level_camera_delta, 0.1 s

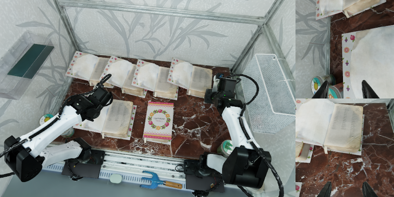R 350 729 493, 9 72 69, 99 0 -13, 44. L -285 729 430, -42 68 60, 80 59 -10, 45. Camera 918, 2 84 54, 100 -2 0

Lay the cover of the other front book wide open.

R498499499500501501501 L501498501501500498499
